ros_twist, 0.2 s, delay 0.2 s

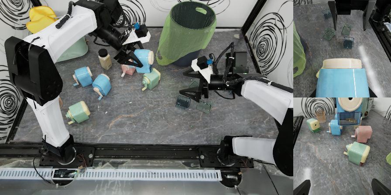R 248 -146 153, 22 91 -35, 96 -27 -7, 92. L 313 22 212, -20 -75 -63, -97 22 4, 57. Camera -129 -1 703, 49 0 -87, 1 -100 0

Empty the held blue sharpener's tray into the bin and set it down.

right_twist: {linear: {x: 0.030, y: 0.081, z: 0.065}, angular: {x: 0.07, y: 0.00, z: 0.04}}
right_gripper: {position: 0.092}
left_twist: {linear: {x: 0.004, y: 0.000, z: 0.004}, angular: {x: -0.01, y: -0.02, z: 0.00}}
left_gripper: {position: 0.040}
